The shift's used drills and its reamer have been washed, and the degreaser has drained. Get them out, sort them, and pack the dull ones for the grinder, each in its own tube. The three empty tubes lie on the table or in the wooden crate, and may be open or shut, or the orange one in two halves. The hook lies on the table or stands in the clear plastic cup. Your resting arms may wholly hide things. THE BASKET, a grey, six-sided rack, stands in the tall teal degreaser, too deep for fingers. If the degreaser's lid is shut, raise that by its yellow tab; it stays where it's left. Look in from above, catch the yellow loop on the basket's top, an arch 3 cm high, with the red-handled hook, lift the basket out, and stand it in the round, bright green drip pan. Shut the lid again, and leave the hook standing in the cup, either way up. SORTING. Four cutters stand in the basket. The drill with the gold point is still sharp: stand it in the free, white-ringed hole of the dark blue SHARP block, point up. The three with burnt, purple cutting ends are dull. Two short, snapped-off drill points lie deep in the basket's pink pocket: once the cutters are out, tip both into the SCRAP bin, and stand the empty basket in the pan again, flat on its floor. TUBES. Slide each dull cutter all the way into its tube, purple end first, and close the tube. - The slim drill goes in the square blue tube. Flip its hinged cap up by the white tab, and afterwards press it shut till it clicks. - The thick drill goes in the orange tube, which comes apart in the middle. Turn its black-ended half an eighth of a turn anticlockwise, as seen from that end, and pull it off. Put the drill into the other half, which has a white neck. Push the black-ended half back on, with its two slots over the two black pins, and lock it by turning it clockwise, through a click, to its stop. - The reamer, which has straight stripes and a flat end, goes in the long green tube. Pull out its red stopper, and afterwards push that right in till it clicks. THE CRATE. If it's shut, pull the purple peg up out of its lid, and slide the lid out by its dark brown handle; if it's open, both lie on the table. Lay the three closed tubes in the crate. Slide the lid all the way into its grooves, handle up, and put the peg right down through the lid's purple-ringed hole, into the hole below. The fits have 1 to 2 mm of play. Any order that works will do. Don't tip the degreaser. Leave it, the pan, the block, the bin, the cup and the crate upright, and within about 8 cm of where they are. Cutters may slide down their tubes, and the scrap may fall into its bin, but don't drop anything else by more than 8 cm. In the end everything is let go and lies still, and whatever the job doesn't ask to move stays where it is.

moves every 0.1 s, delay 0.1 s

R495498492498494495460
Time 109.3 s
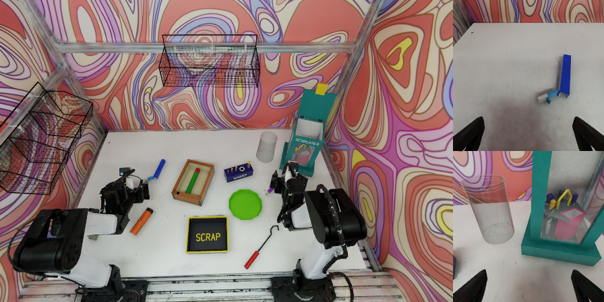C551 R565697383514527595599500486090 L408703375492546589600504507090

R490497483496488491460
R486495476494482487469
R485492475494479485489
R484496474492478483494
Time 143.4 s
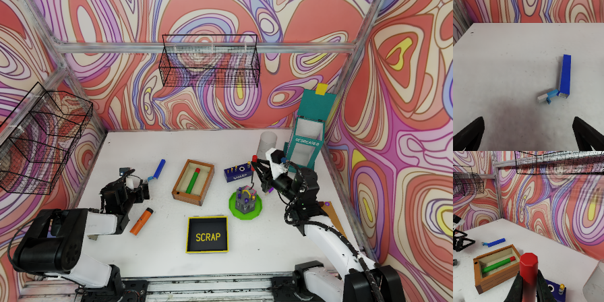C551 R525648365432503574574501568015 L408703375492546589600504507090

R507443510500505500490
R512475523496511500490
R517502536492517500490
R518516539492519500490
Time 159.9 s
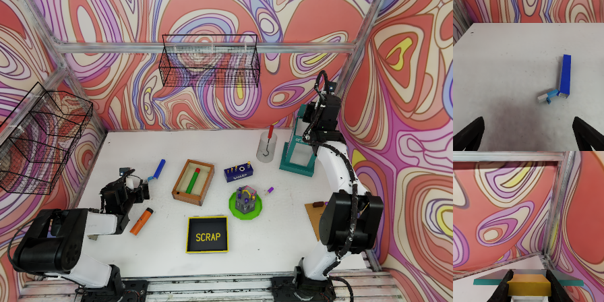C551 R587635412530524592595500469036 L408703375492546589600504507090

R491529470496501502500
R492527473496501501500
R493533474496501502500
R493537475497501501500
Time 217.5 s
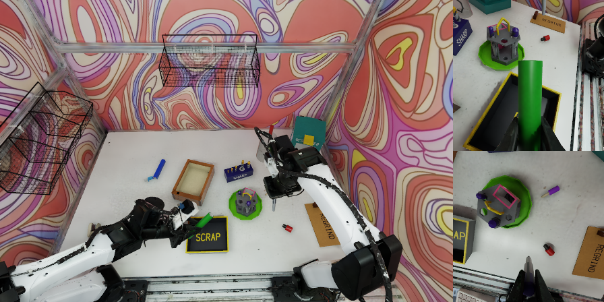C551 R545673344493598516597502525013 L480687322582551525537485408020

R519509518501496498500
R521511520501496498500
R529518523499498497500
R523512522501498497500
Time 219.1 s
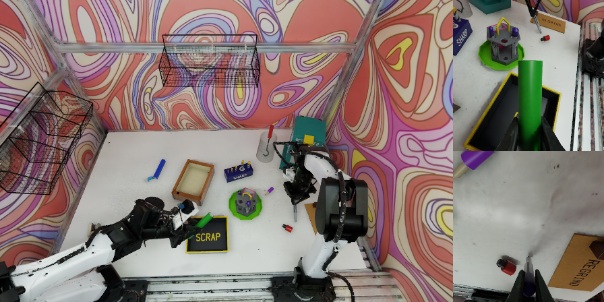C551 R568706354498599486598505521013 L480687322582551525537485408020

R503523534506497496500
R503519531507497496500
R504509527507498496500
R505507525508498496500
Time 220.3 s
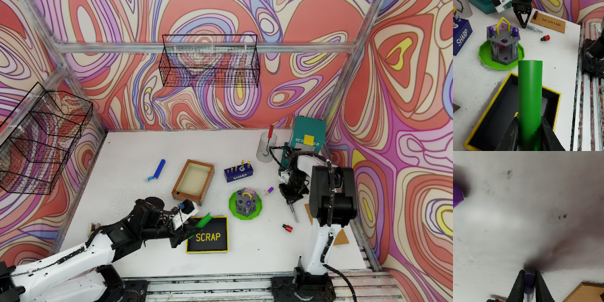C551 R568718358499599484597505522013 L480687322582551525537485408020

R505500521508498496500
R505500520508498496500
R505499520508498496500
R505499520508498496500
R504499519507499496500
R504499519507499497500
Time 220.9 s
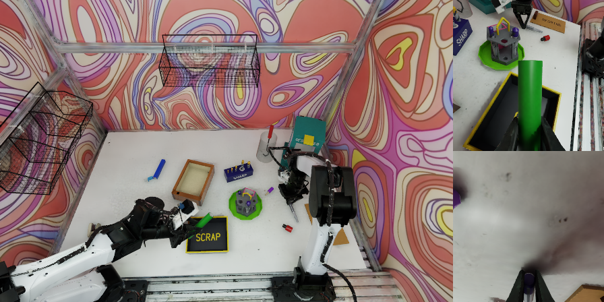C551 R568718359500599486597503523012 L480687322582551525537485408020

R503499516506500498500
R502499514505500499500
R501499509503500500500
R500499504
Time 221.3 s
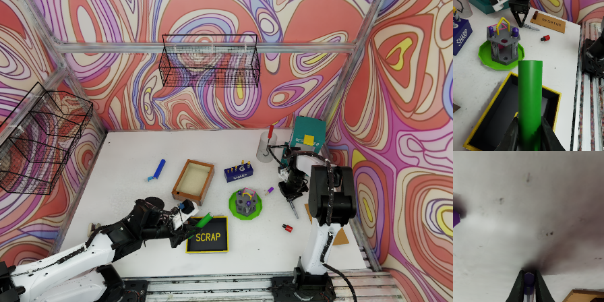C551 R569718363502600492597500524013 L480687322582551525537485408020

hold
R500499497
R500499496
R500499496
R500499497
R500499497
R500499497
R499499497
R499499497
R499499497499500500519
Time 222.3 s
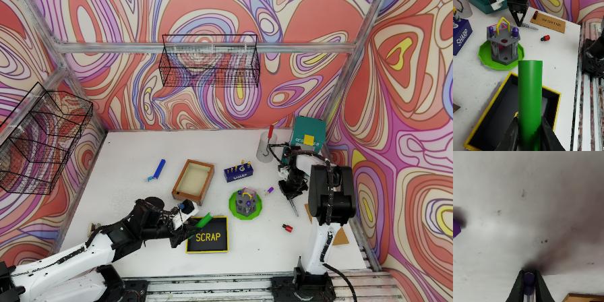C551 R569718364502600492597500524013 L480687322582551525537485408020

R500499497499500500519
R500499497499500500511
R500500497
R499500498
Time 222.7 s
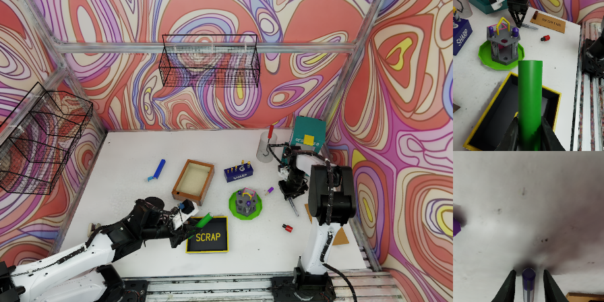C551 R569718364502600492597500524030 L480687322582551525537485408020

hold
R501493496505500501500
R502486493511500503500
R503485489518500504500
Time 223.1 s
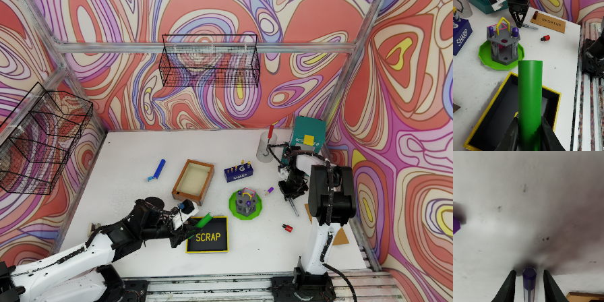C551 R568718362502600492597500524030 L480687322582551525537485408020

R504485491524500505500
R505488496528500506500
R505491501529500506500
R504491503530499506500
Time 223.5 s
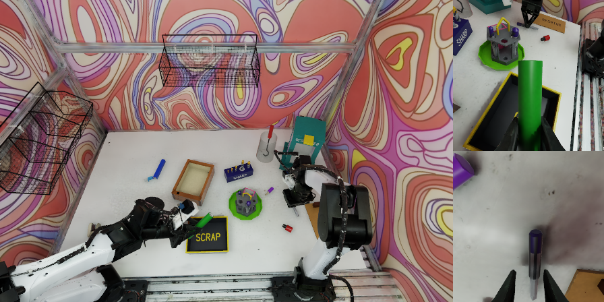C551 R570715352495599513597501523030 L480687322582551525537485408020

R504490505531499506500
R504488505532498506500
R504486505532498506500
R504486506531498506500
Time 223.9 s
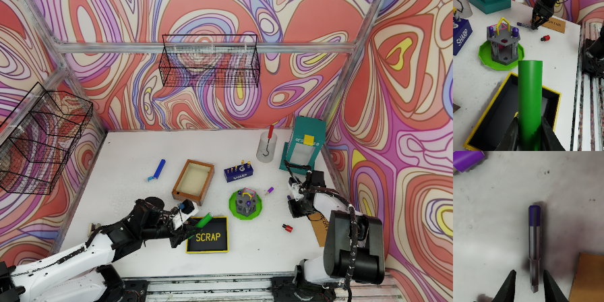C551 R572715347489592537598502522030 L480687322582551525537485408020

R503485508529497505500
R502486509526497504500
R500486512520497502500
R500486510518497501500
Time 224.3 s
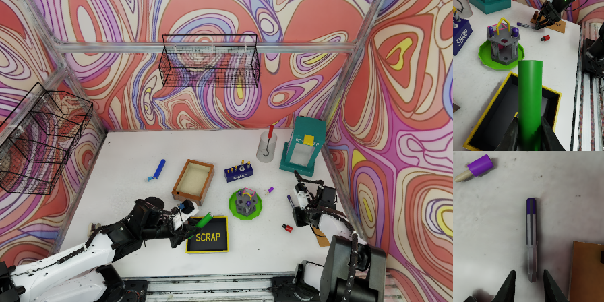C551 R572714346486585551597503522030 L480687322582551525537485408020

R501487508518498501500
R503489503519499502500
R502489502519498502500
R501488506516498501500
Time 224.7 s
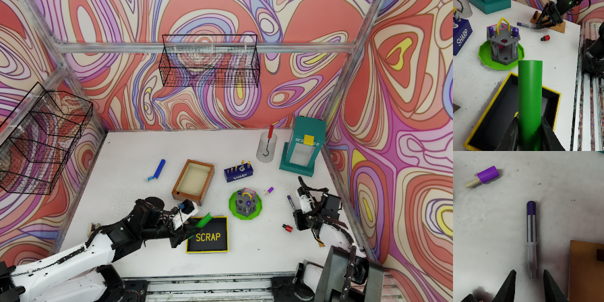C551 R573713344484578560597503522030 L480687322582551525537485408020

R500487509512497500500
R500488511510497499500
R501490509508498499500
R502491508507499499500
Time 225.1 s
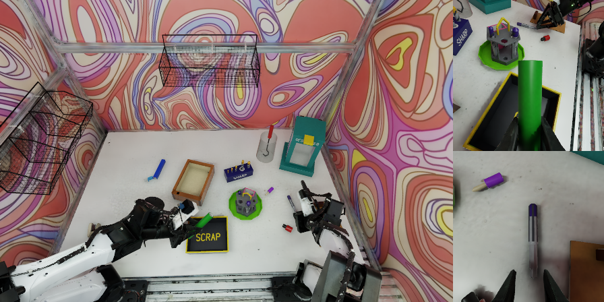C551 R572712345481574564597503524030 L480687322582551525537485408020

R502492508507500499500
R502493506506500499500
R501495504504500499500
R501498502
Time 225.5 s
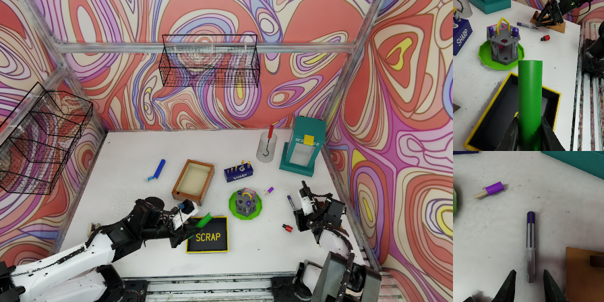C551 R573710347482571568597501525030 L480687322582551525537485408020

hold
hold
R500502499
R500502498
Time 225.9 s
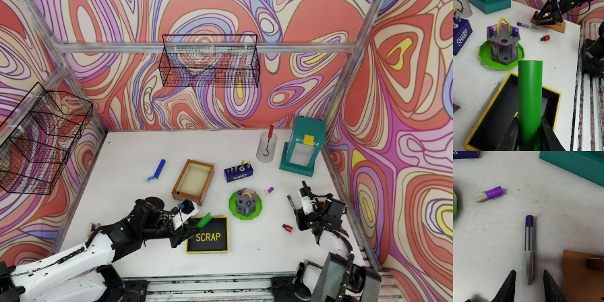C551 R573710347482571568597501525030 L480687322582551525537485408020

R500502499
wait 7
R500506500
R500510501
R500513502500501500500
R501508504
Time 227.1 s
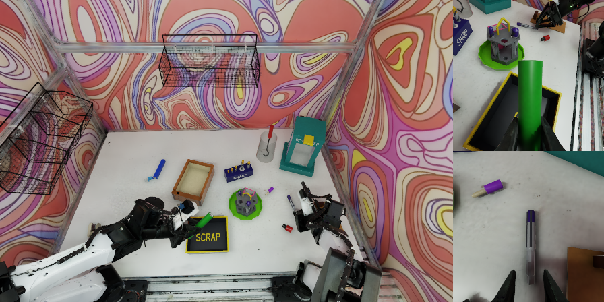C551 R572714346481573566597503525030 L480687322582551525537485408020

R502504506503501499500
R504502507503502498500
R503504506503501498500
R503505505
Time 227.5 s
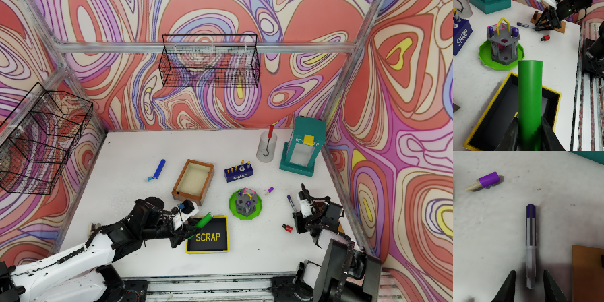C551 R573716346482572567597503524030 L480687322582551525537485408020

R502505504
R502501504
R501501502
hold
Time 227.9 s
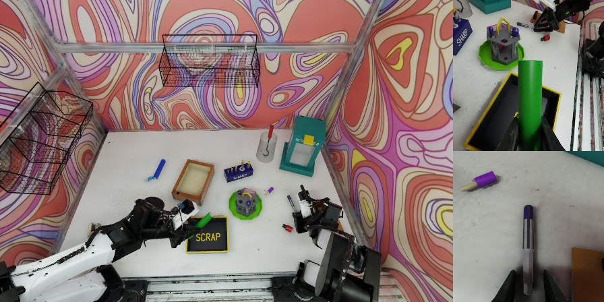C551 R573717347482571569597501524030 L480687322582551525537485408020

hold
hold
hold
R500501500499501500469
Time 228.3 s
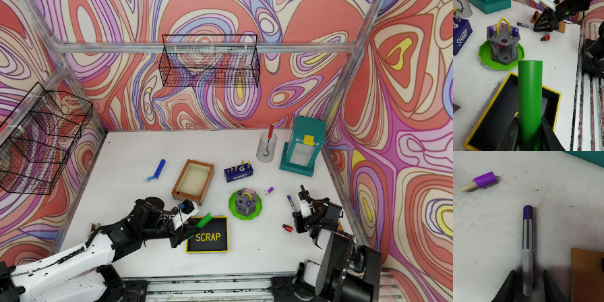C551 R573717347483570569597501524021 L480687322582551525537485408020

R500501500499501500469
R501501499499501500488
R501501499499501500491
R500501499499500500491
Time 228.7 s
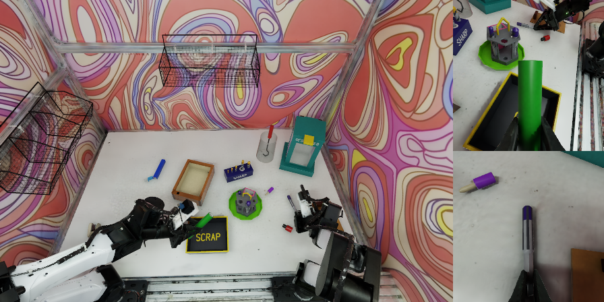C551 R573717348483571569597501523009 L480687322582551525537485408020

R500501499499500500491
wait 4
R497483499500498498491
R494464498500495497491
R486455498502488494491
R479453499504482491491
R471464494501477490491
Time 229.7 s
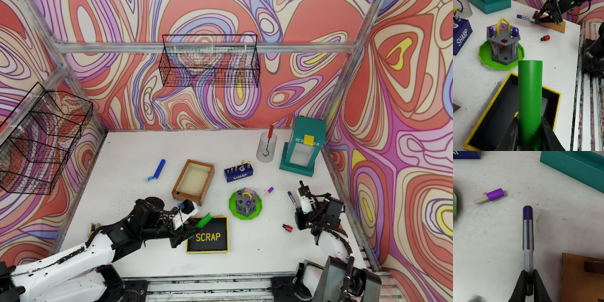C551 R571705348483569570595493530009 L480687322582551525537485408020

R469470490500476489491
R471467492502476488491
R472463495504475488491
R473461496505475487491
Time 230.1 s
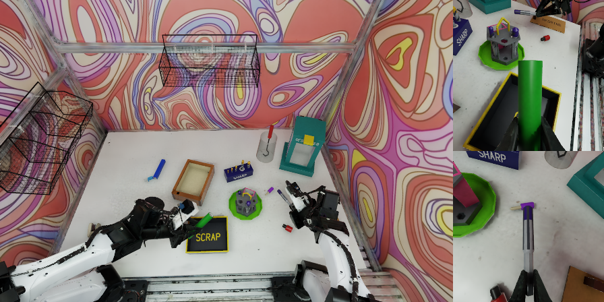C551 R560695346473572563582483555009 L480687322582551525537485408020

R473461496505475487491
R473461495506475487491
R473460495506476487491
R474461495506476488491
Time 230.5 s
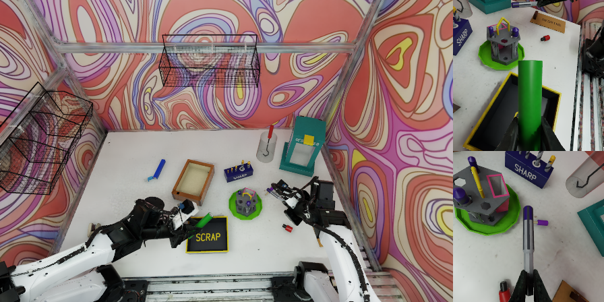C551 R551684344467574558562471573009 L480687322582551525537485408020

R474462496506476488491
R475466496506476488492
R474468495506476488492
R474472495505476487492
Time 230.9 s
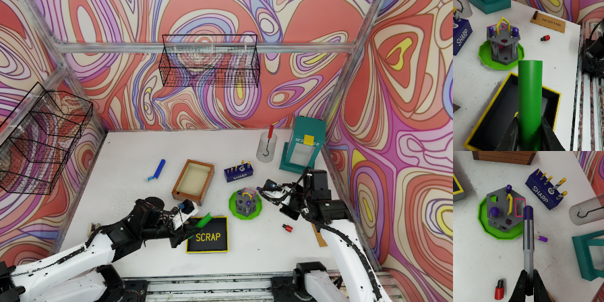C551 R544675343463576554542462582009 L480687322582551525537485408020

R474472496506476488492
R475474496507476488492
R476476496507476488492
R475478496507476488492
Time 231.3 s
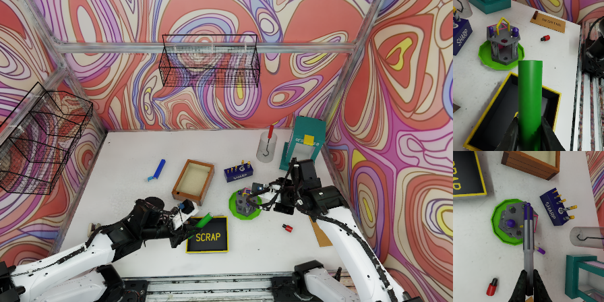C551 R535670342461580546514456589009 L480687322582551525537485408020

R475479497507476489492
R475482497507476489492
R475483497507476489492
R474482497507476489492
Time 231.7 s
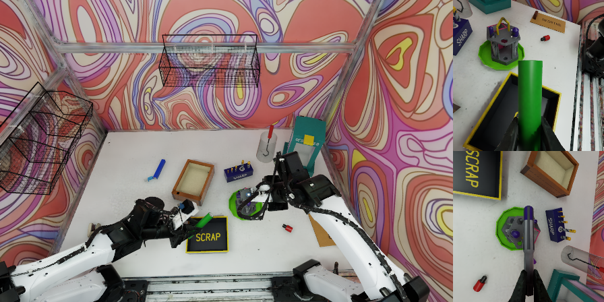C551 R527666340461584539486453587009 L480687322582551525537485408020

R474482497507476489492
R475483497507476489492
R476484496507476490492
R476484496506476489492
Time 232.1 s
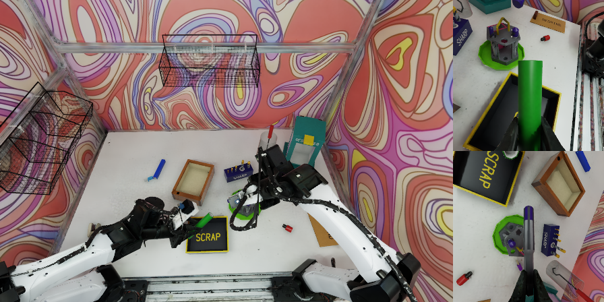C551 R518662339463587533460453578009 L480687322582551525537485408020

R476484496506476489492
R476485496505477490492
R479488495505479491492
R485491495504484493492
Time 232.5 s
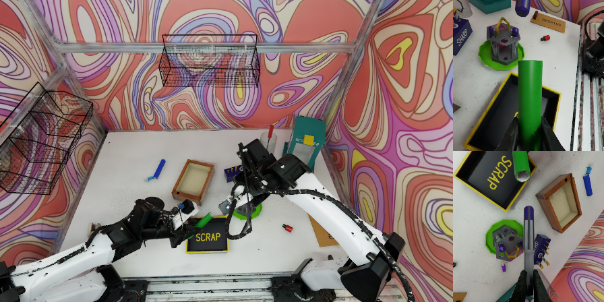C551 R509659338467590528436457563009 L480687322582551525537485408020

R488496495503489496492
R491499495502493499492
R491500496501496501492
R491501496501497502492
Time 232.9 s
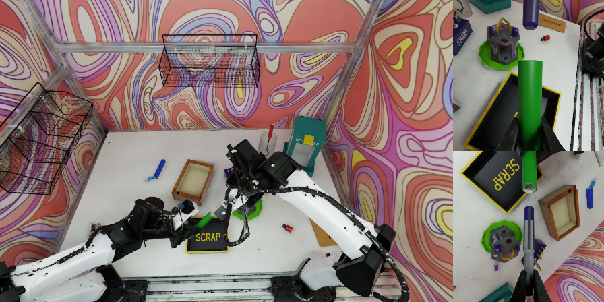C551 R507660337468591527430458558009 L480687322582551525537485408020

R490502497
R489503497
R489502498
R491501500
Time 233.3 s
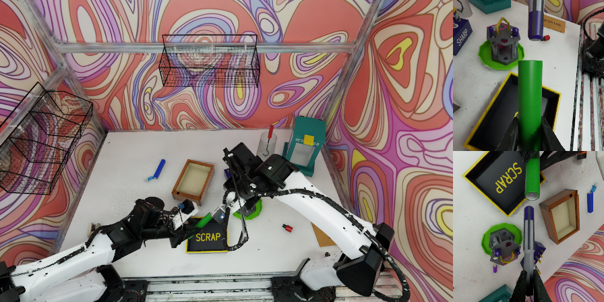C551 R505661335469591527429459557009 L480687322582551525537485408020

R493500501
R494498502
R494498501
R495498501
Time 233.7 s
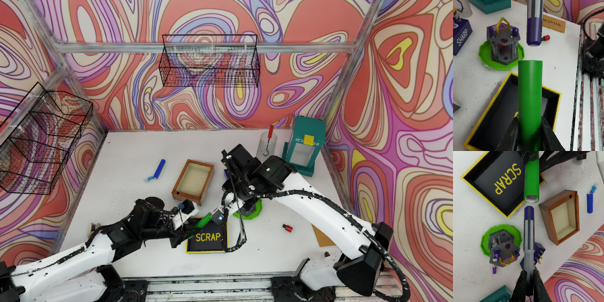C551 R505661335469591527429458557009 L480687322582551525537485408020

R495498501
R495499500
R496499500
R497499499
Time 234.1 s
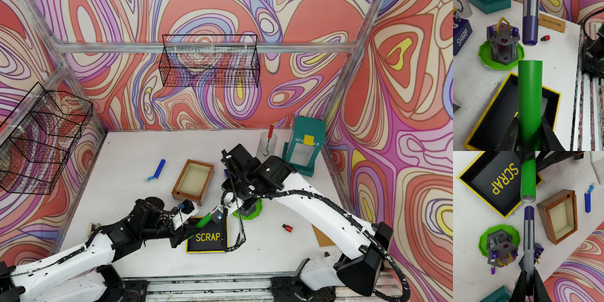C551 R504661336467590528430457557009 L480687322582551525537485408020

R498499498
R499499498
hold
hold
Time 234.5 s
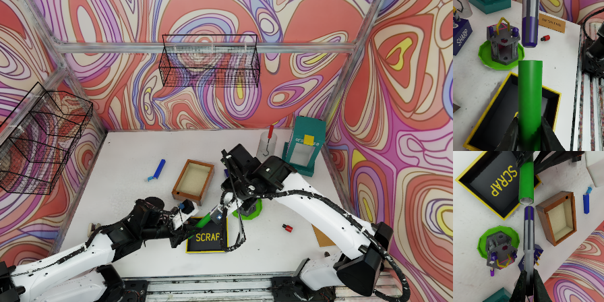C551 R504661336466590527430457557009 L480687322582551525537485408020

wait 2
R500502500
R500505499499499501492
R499508499498499502491
R499508499498499503491
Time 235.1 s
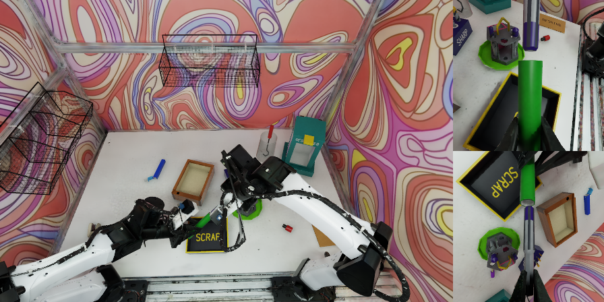C551 R504663335466591525430458557009 L480687322582551525537485408020

R499503500500500503491
R500499501501500503492
R501496501
R502496501
